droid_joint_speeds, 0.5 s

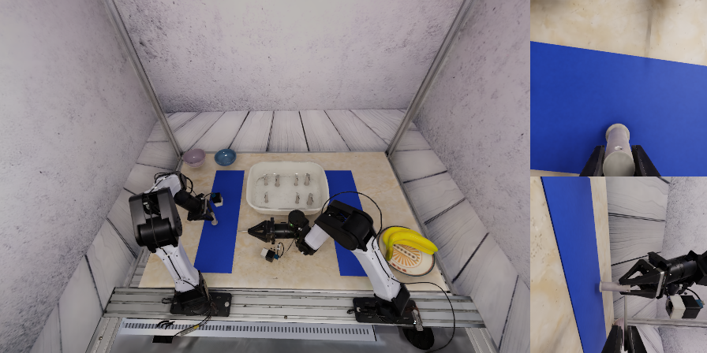R joints 49 133 53 77 -43 -89, 241 148 75, -2 100 -4, 2 4 100, 3. L joints 19 107 73 -65 29 102, 311 324 69, 4 -50 -86, -99 -14 4, 19. Camera -157 50 862, 65 6 -76, 4 -100 -4

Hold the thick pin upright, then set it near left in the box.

[0.00, -0.01, -0.01, 0.01, 0.01, 0.01, 1.00, -0.21, -0.50, -0.47, 0.05, 0.01, -0.16, 0.93]
